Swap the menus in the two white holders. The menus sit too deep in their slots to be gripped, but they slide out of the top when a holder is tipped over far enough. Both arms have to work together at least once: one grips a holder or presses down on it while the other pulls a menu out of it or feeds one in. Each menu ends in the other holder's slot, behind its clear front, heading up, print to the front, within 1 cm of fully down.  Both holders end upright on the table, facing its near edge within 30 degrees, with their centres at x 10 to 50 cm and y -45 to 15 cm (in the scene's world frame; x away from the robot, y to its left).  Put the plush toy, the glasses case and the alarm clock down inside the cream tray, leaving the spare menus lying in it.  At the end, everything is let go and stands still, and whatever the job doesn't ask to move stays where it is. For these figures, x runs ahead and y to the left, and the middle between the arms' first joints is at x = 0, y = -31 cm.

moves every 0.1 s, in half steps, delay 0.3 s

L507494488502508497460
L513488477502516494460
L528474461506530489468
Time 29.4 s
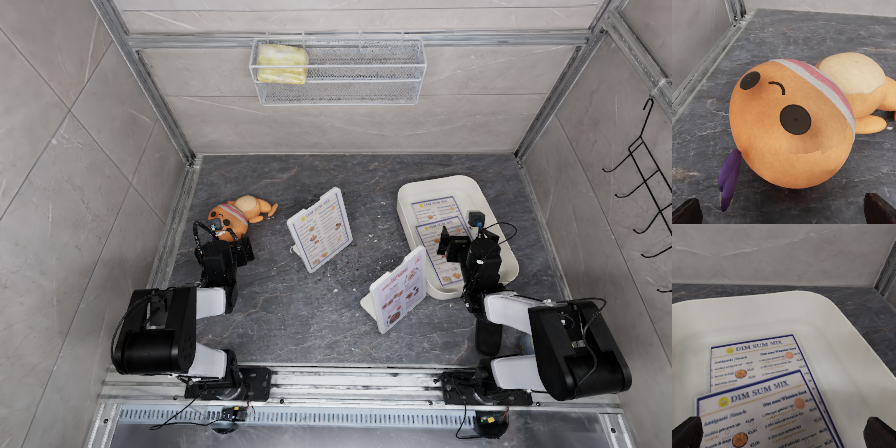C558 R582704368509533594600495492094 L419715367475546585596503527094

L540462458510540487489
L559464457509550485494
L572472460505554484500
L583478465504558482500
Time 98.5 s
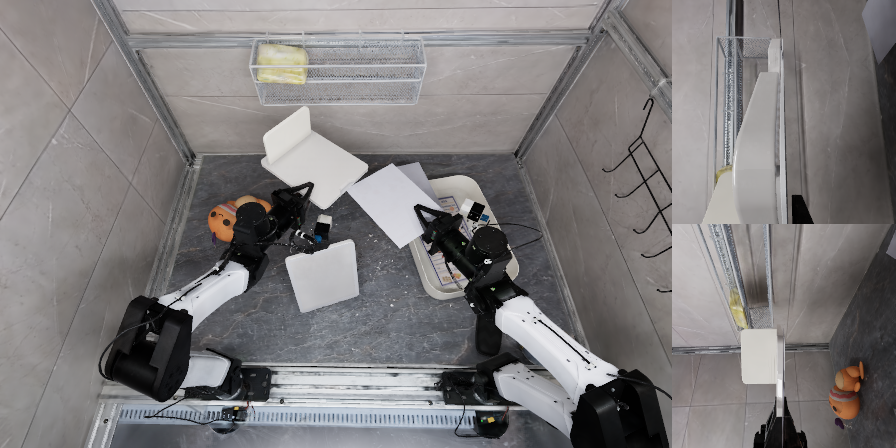C558 R543664359446506584503600494000 L484665375560502580499600497014

R502492497
R502492497
R502494497
hold
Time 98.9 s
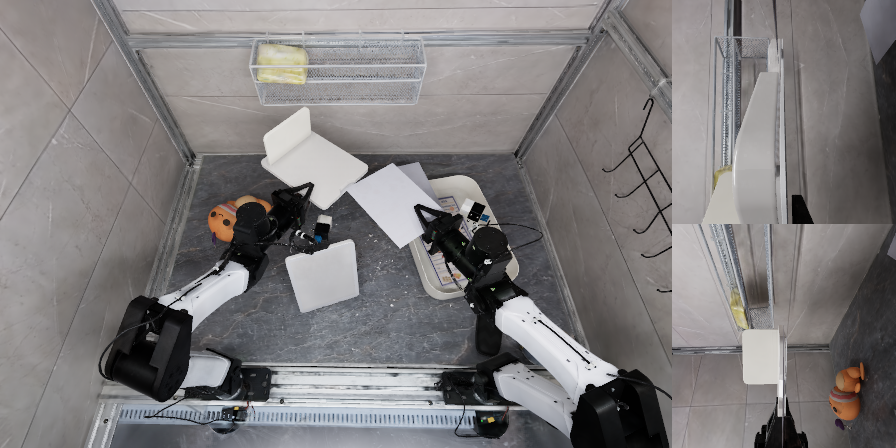C558 R543664359447506584503600495000 L484666375560503580499600497014

hold
hold
hold
R502506501497500500500
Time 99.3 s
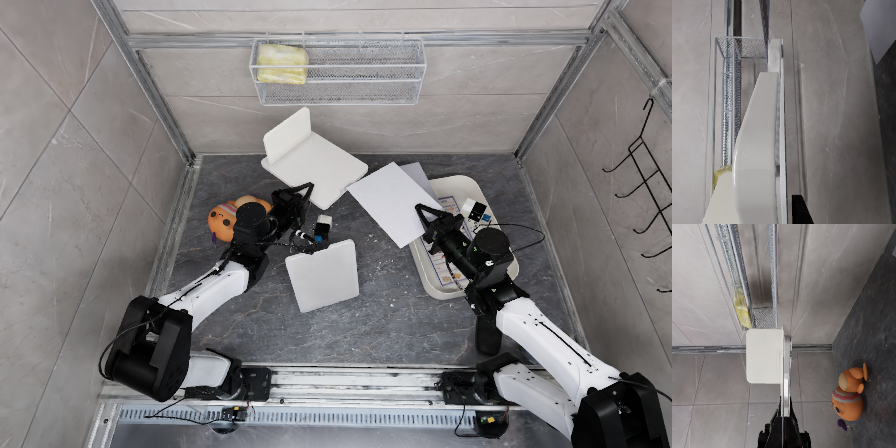C558 R543662359447505584502600496000 L484666375560503580499600497014

R502510501494500501500
R502510501
R500508503
R500508503
R502508501
R502508501
R500508503
R500508503
R500506503
R500504503
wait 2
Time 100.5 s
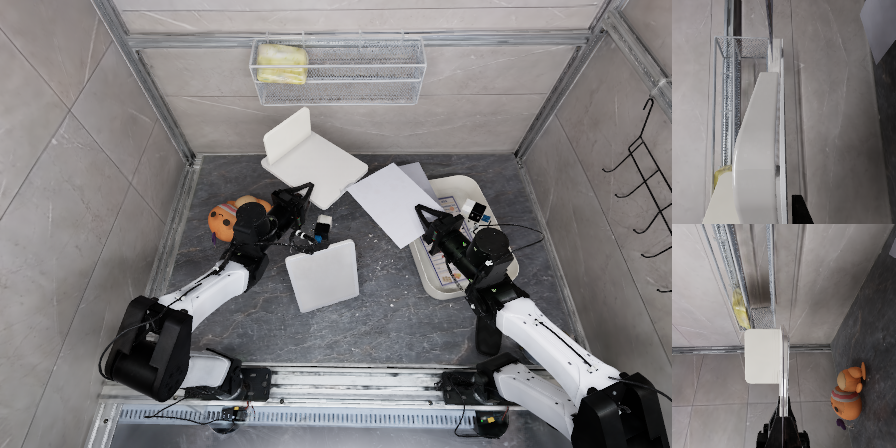C558 R543663359447505584503600495000 L484666375560503580499600497014

hold
hold
R500496500
R500494500
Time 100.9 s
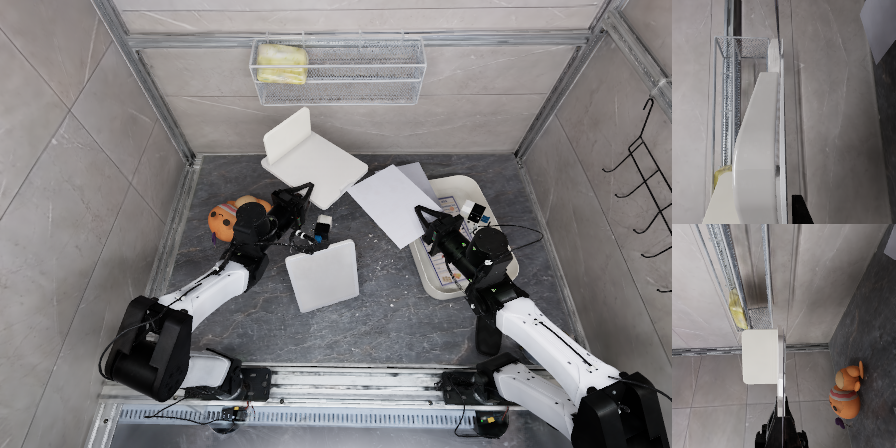C558 R543664359447507584502600493000 L484666375560503580499600497014

R500494500
R500498500
R499500502
R496504502501500498500
R495508504
R495510504
R495512504
R489510504
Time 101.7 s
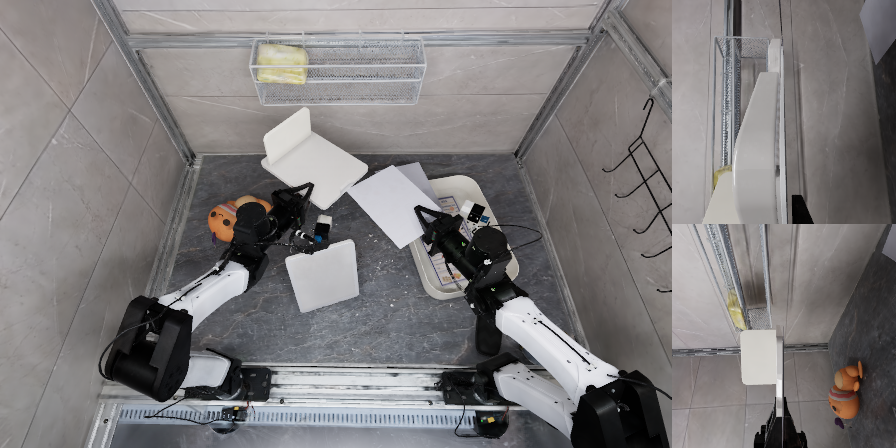C558 R543665359447507584502600493000 L484666375560503580499600497014

R485510503
R471508488501496498500
R462506473501492498500
R454504459500490500500
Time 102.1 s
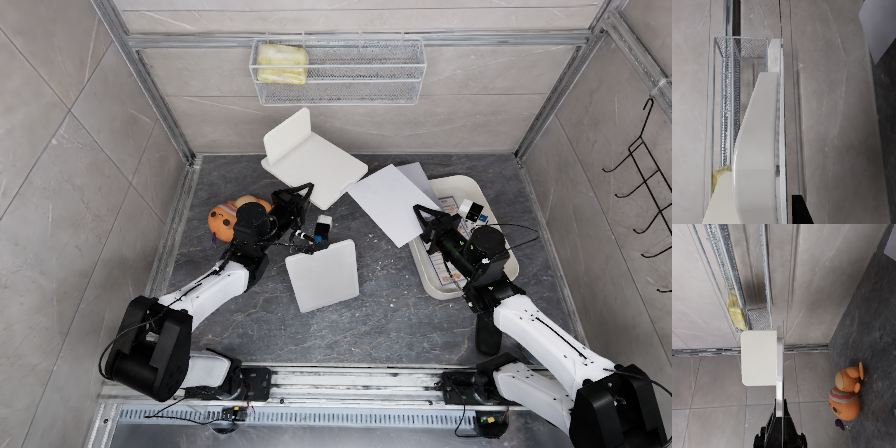C558 R543665360447507584502600493000 L484666375560504580499600496014

R451504452502492501500
R457506451
R464506459502498501500
R475506483
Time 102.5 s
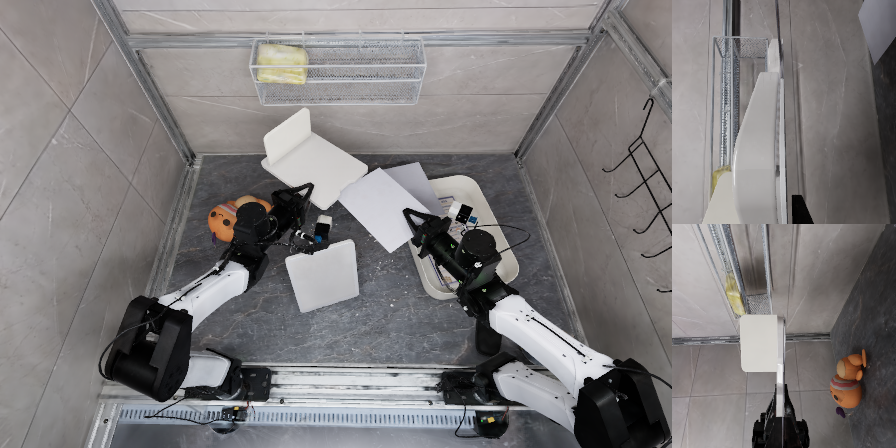C558 R535665356442506581502600494000 L484666375560504580499600496014

R482508501500502503500
R476508514
R473506525502494504500
R478502518502494501500
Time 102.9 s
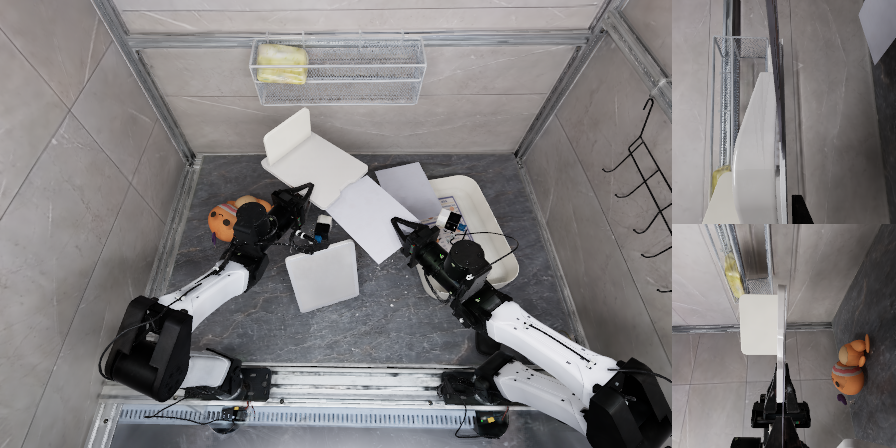C558 R530665351440505580502600495000 L484666375560504580499600496014

R485502519502490501500
R489500517503486500500
R490500520503486500500
R489498517503486500500
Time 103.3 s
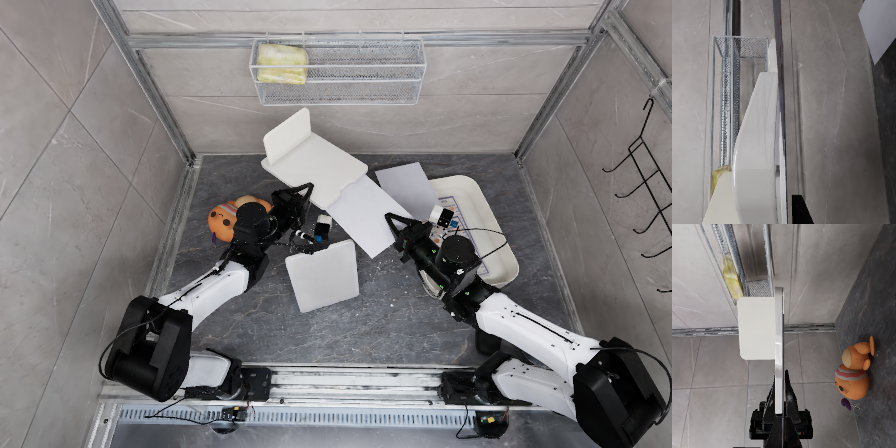C558 R526666355440504580500600494000 L484666375560504580499600496014

R490498513503486500500
R493498512503488500500
R495498514503488500500
R493498512503490500500
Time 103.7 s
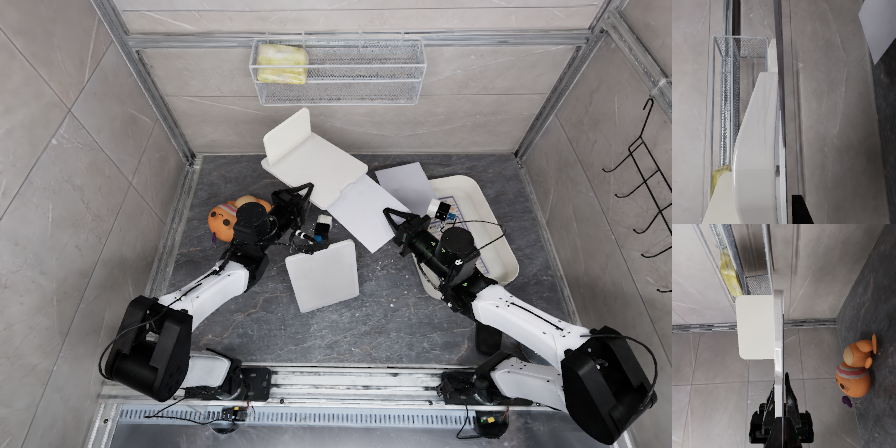C558 R526666359437504577500600494000 L484666375560504580499600496014

R494498508503492500500
R493498502503494500500
hold
hold
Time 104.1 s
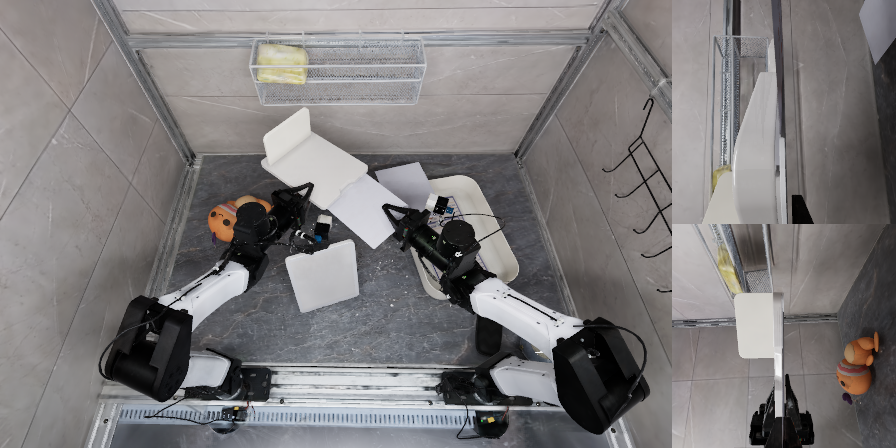C558 R525666361434504575499600494000 L484666375560504580499600496014

hold
hold
hold
hold
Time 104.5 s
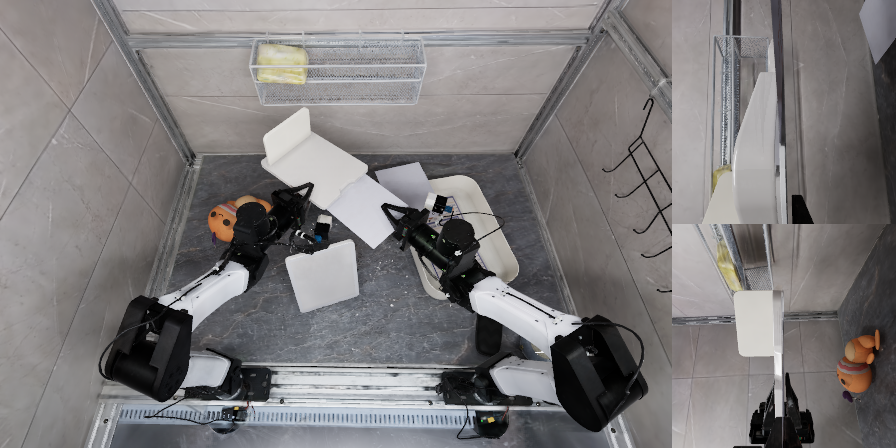C558 R525666361433504574499600494000 L484666375560503580499600496014

hold
hold
R493502515500494500500
R485504532500488500500
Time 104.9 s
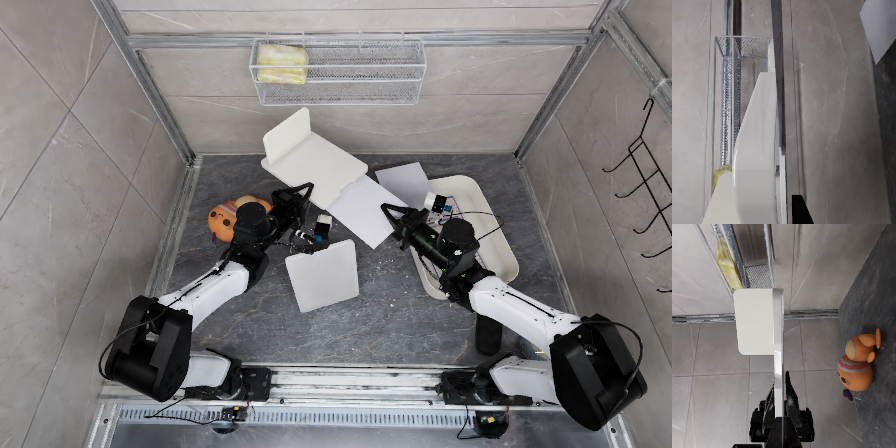C558 R525666361432503573499600495000 L484666375560503580499600496014

R469502549500486500500
R455502554500488500500
R445502551500492500500
R442502549
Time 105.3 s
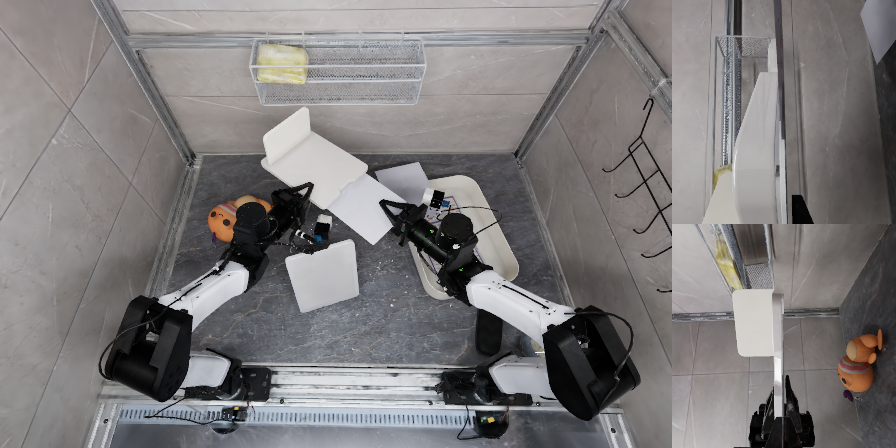C558 R523666365430503571499600495000 L484666375560503580499600497014

R459502526500498500540
R475502509500498500540
R491502498500500500525
R494498498
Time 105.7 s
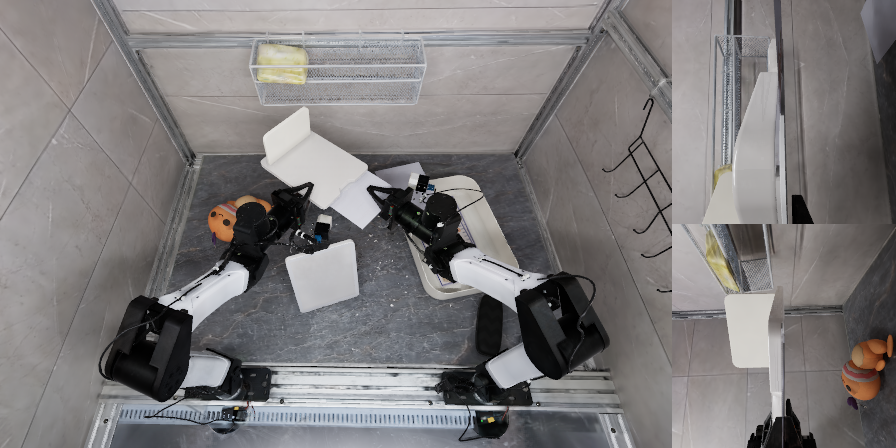C558 R516666375427503568500600495008 L484666375559503580499600497014

R494498498
R494498498
R475496519
R455494541
R460496542
R457506545
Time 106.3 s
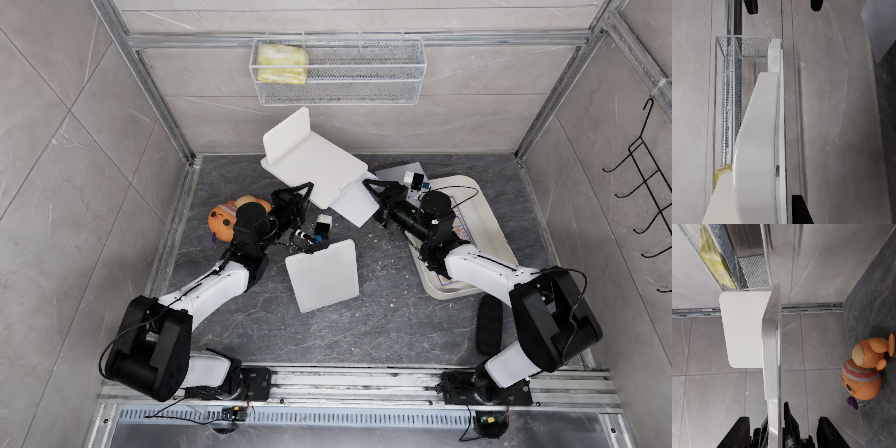C558 R514667376426503567500600495040 L484666375559503580499600497014

R453512547496504499500
R450512548
R462518536494504498500
R476520524492504497500
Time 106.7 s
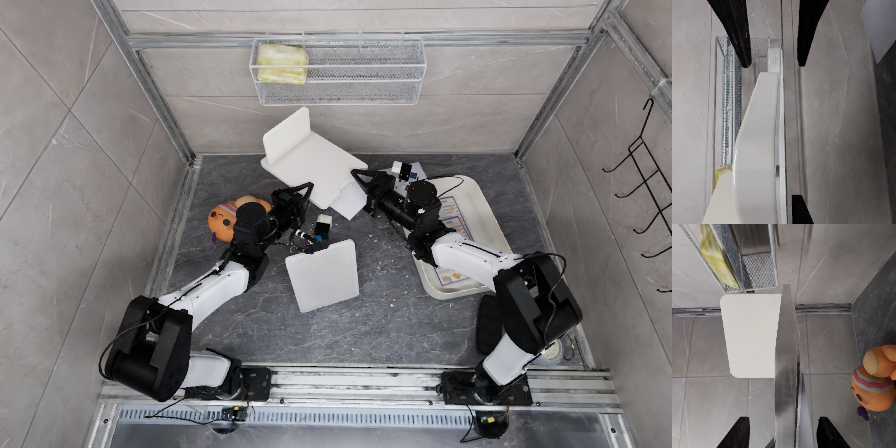C558 R506664383426501567499600497040 L484666375559503580499600497014

R512514497494504498500
R541512471495502496500
R565514449495502496500
R576494435
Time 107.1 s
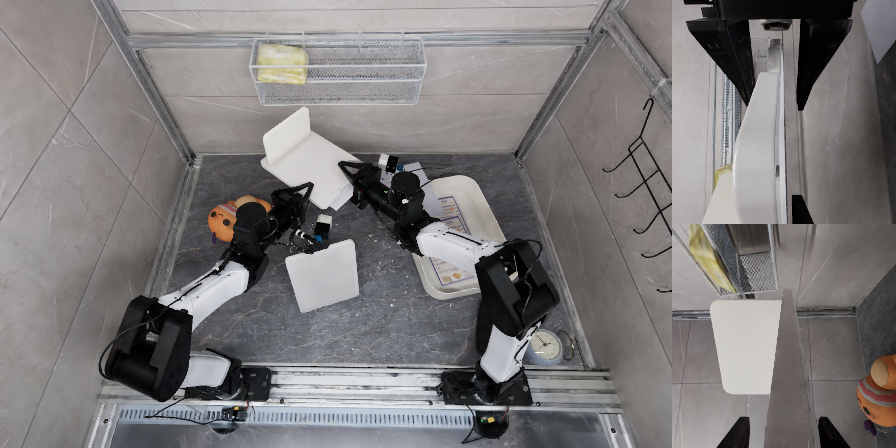C558 R500665388426501567498600497040 L484666375559503580499600497014

R577478443
R580490459502510501540 L497502500495500496490
R583508471498516499540 L496504502491500493490
R590524479495522496535 L497506500486502492490
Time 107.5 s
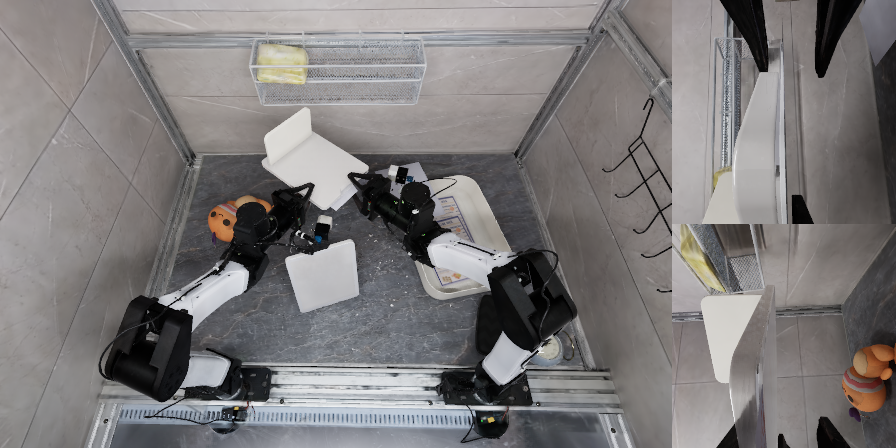C558 R507668381427505568501600493040 L484666375560503580499600497014

R596528484494526495515 L496510502480504487490
R599528486494530495508 L495512504472506484490
R601528487494532495500 L495514504469508481490
R601534487492532494500 L498516503466508481490
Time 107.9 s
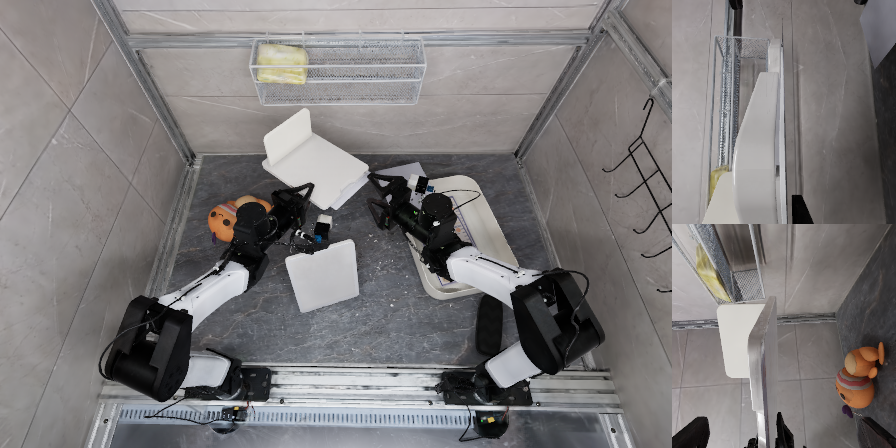C558 R519670376431507572501600492090 L484666375560504580502600494014

R603542489492532494500 L500520500465510480490
R600546489491532493500 L500522500464512482490
R597552489491532493500 L500526500462512481490
R596552491491532493500 L500528500462512481490
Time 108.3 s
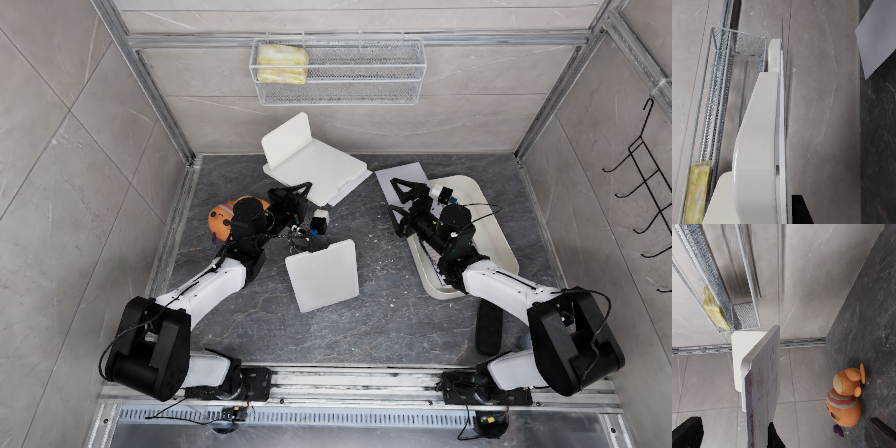C558 R533673374442509581502599490093 L483666375562507578511598482014

R594554490492532494500 L503530500462512481490
R592556493494530495500 L501532498460512479490
R586556496495528496500 L501530498460512479490
R584554499498528496500 L501528498462512481490
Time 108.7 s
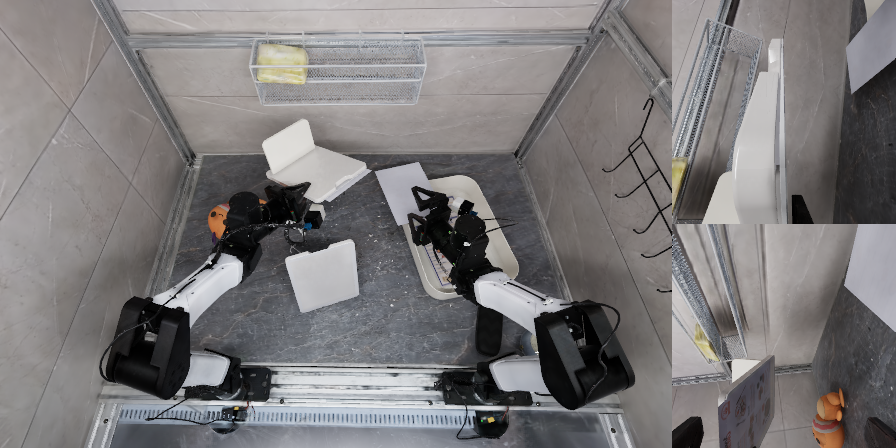C558 R545679374454514587503599486093 L482667376566511575519594470014

R569566506498524496500 L501526498462512481490
R558582510498520496500 L502526497462512481490
R549582512500518497500 L502528497460512479490
R537570508504514498500 L501532496456514478490
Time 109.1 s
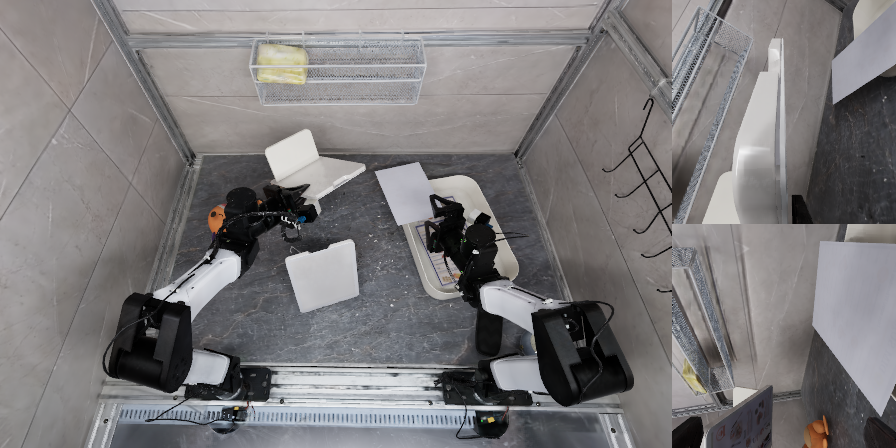C558 R559689374468519593503598481093 L482669376570515570527585454014

R524552501508510499500 L501534496451516475490
R517524498510506500500 L501536496447516471490
R516502495510506500500 L501536493445516470490
R515486497510506500500 L503538490443518469490
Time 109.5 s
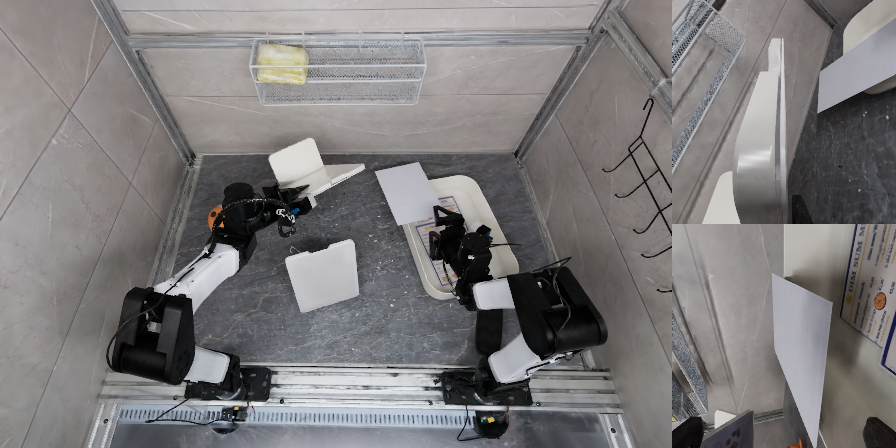C558 R564705376474525593504597475093 L481671377574518565534573441014

R515492494506506499500 L503538490443518469490
R516502492 L503536490443520469490
R515508491 L503538487443520469490
R513508493 L504538485442520467490
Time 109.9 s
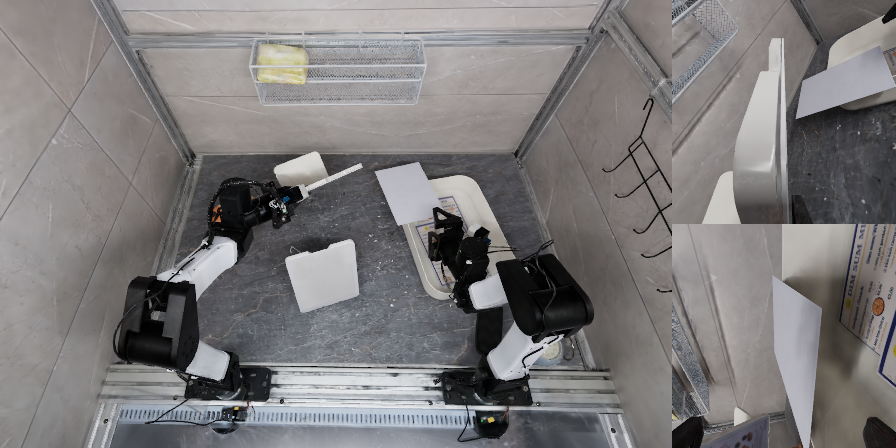C558 R564706376475520595504598480093 L480674378580519557540554426014

R509504495 L502538484442520467490
R504500498 L504538485443520466490
L503536487446520465490
L501536486446520465490
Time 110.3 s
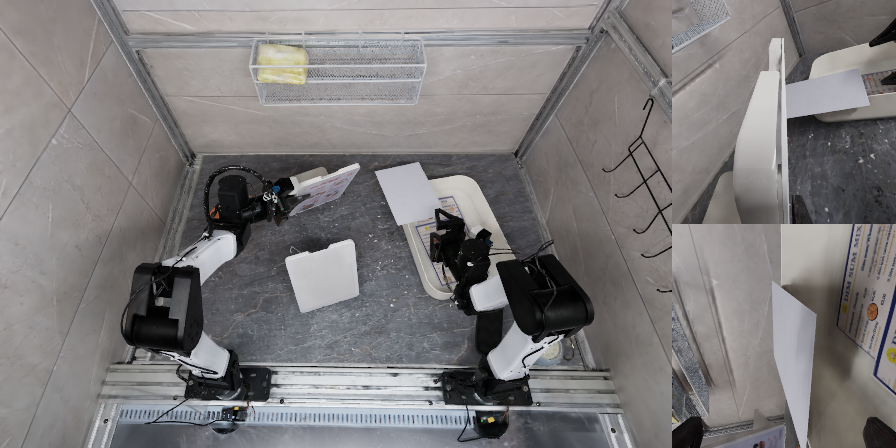C558 R566707375477521595504598480093 L480678379585519549542530414014

L502538484446520465490
L502544484449520468490
L502548484455520470490
L502550481458518475490
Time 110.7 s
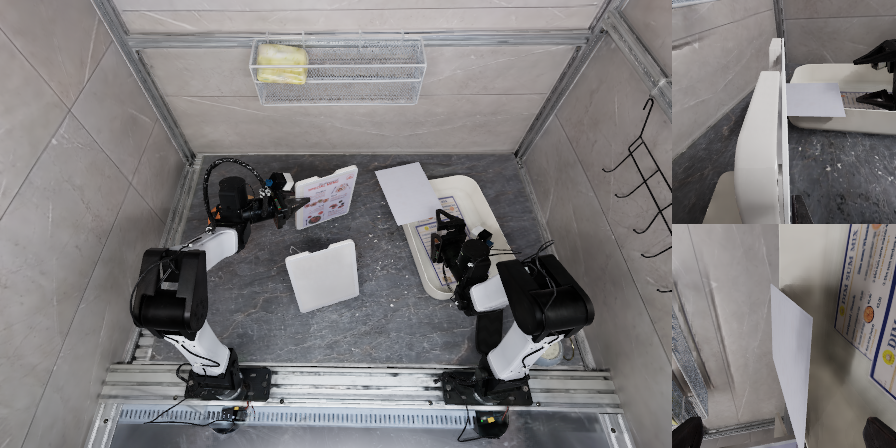C558 R566707375477521595504598479093 L479684380590516540540503409014

L499540479465514480490
L498536476471512485490
L500538474475510490490
L500550474475510493490
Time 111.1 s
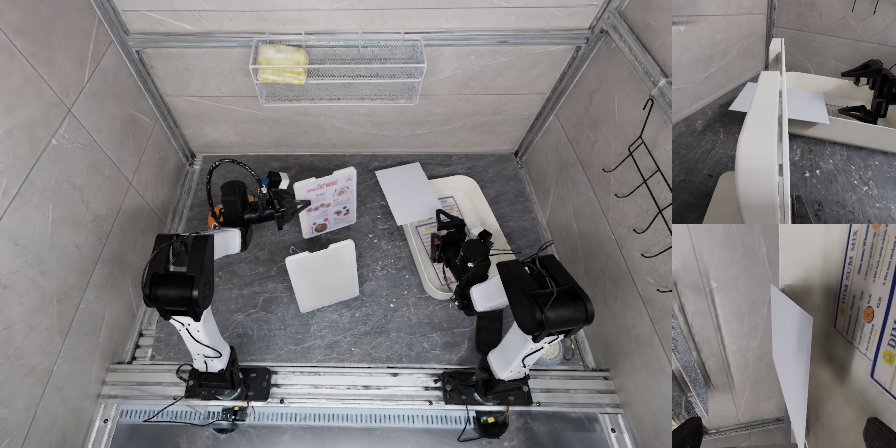C558 R566707375477521595504598479093 L479689381594510534535485408014

L498560476472508496490
L498562476472508496490
L497562478472506496490
L497558478472506496490
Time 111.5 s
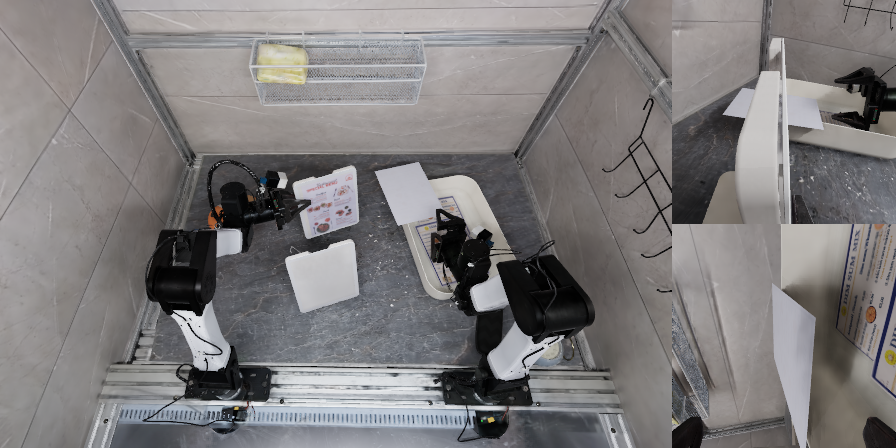C558 R566707375477521595504598480093 L480688381595506531532483407014

L496552476474506498490
L496546476474506498490
L496542476474506498490
L497544478474504498490
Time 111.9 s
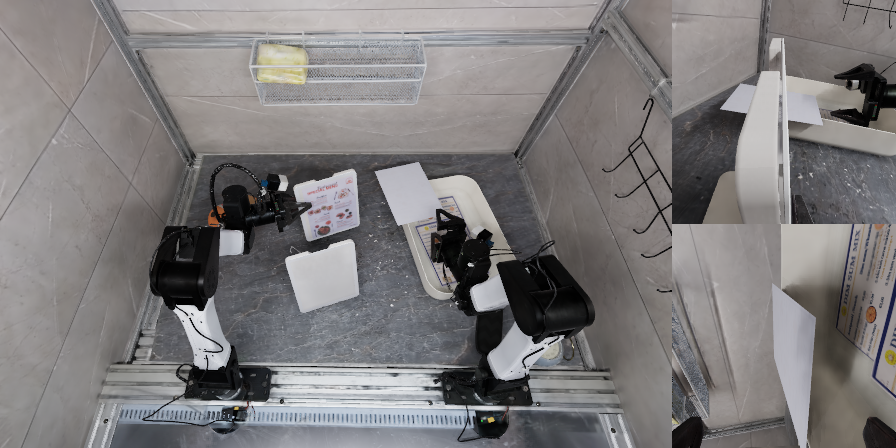C558 R566707375477521595504598480093 L480691381595505531531482407014

L497544478473504499490
L499540479476504499490
L498528486483504499490
L499516492488502499490
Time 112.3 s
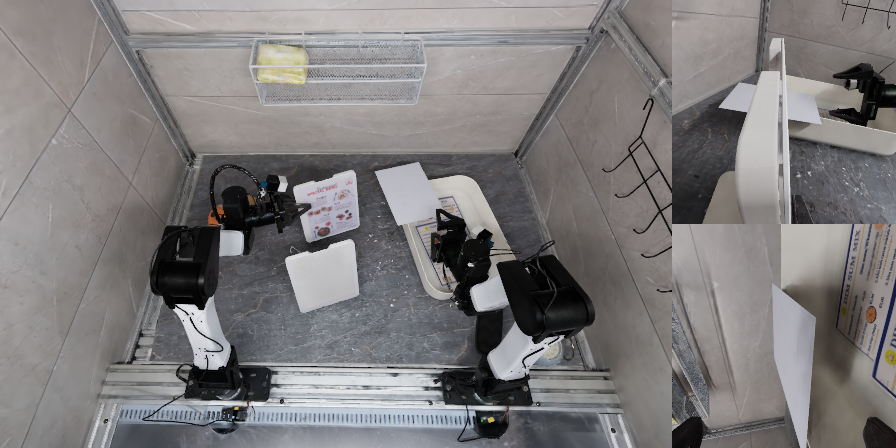C558 R566707375477521595504598480093 L479693380595505530531480407014

L501508496493502499490
L501504498
hold
hold
